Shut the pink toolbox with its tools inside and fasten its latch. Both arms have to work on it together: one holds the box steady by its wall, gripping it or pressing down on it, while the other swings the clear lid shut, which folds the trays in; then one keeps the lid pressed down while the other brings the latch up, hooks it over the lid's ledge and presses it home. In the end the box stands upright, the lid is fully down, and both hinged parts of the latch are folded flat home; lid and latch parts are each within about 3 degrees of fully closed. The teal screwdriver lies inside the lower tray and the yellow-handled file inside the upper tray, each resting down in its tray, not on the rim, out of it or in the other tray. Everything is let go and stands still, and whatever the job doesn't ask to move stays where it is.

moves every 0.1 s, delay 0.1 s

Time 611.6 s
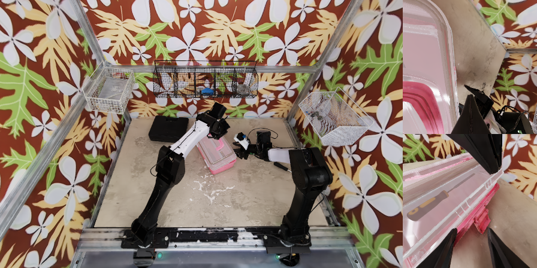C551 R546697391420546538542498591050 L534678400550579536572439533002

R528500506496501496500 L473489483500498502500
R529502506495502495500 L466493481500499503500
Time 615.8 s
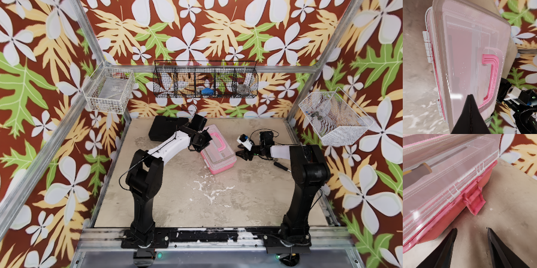C551 R554705393426556537545500589050 L512685386545582536574443536002

R480519511502501508500 L475555471481500516500
R478526510500500508500 L475556471481500516500
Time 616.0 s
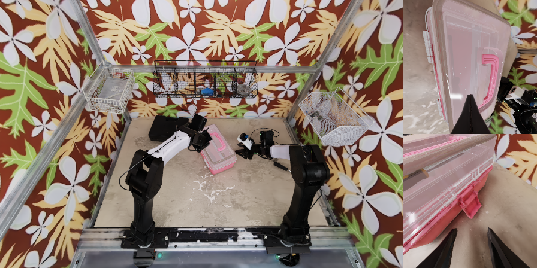C551 R553707396425553540546499589050 L512685386545582536574443536002

R475527509499499508500 L475555471481500516500
R477522511498499506500 L475556471481500516500
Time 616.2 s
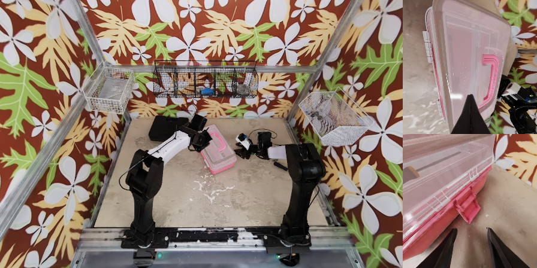C551 R550711397424551539546500589050 L512685386545582536574443536002

R479515516499499505500 L475556471481500516500
R481510519500499504500 L475555471481500516500
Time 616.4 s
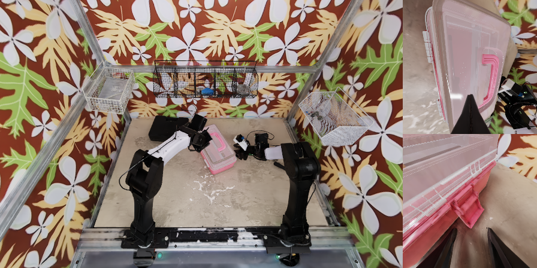C551 R548711400423550540546500589050 L512685387545582536574443536002

R483510517 L475556471481500516500
R486513511497500502500 L475556471481500516500
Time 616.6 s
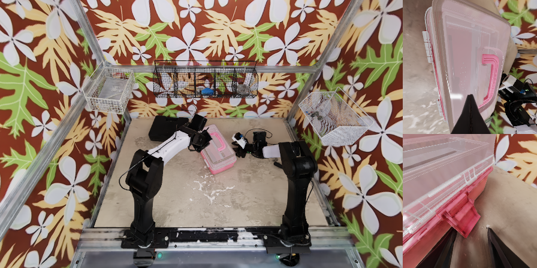C551 R546711401422549539545501589050 L511685387545582536575444536002

R488512511 L476556470480500515500
R494511510 L477555470480500515500
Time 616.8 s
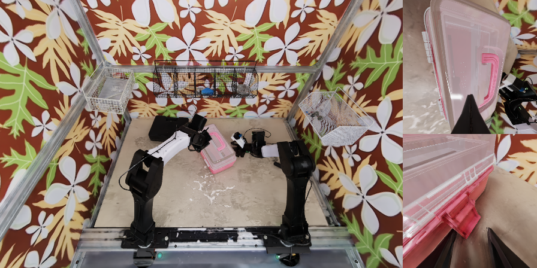C551 R545711403421548539545502589050 L511685387544582536575444536002

R500512508 L477556470480500515500
R506512510 L477555470480500515500
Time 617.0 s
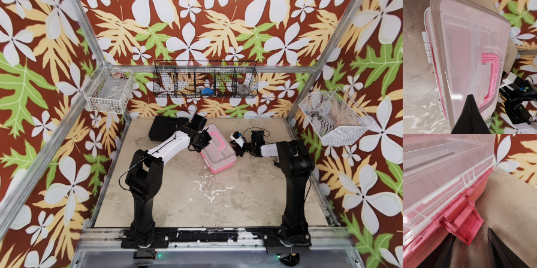C551 R544711403421548538545502589050 L511685387544582536575444536002

R511512511 L477555470480500515500
R514511513 L477555470480500515500
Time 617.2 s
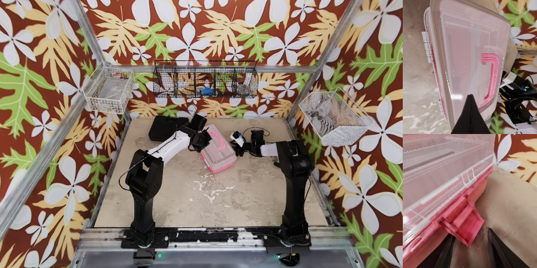C551 R545712403421548537544503590050 L511685387544582536575444536002

R519510514 L477555470480500515500
R518508512 L478555470480500514500
